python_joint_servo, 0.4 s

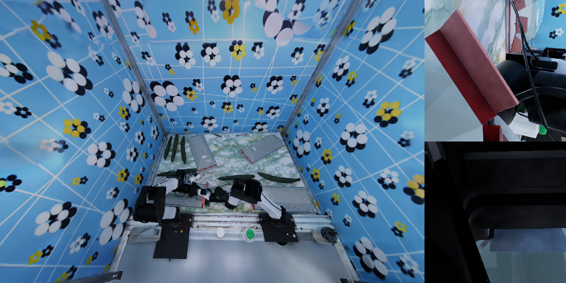R joints 70 135 47 77 -14 -2, 134 185 25, 10 98 -17, 99 -11 0, 22. L joints -3 78 24 -37 71 3, 144 136 87, -9 -94 -33, -4 -33 94, 1. Camera -135 45 915, 65 3 -76, 1 -100 -4
right.servo_j([1.230, 2.349, 0.814, 1.346, -0.238, -0.042])
right.gripper.move(0.022)
left.servo_j([-0.061, 1.366, 0.424, -0.648, 1.232, 0.048])
left.gripper.move(0.001)

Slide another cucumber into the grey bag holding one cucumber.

right.servo_j([1.230, 2.342, 0.817, 1.357, -0.238, -0.043])
right.gripper.move(0.034)
left.servo_j([-0.063, 1.365, 0.428, -0.654, 1.230, 0.056])
left.gripper.move(0.000)
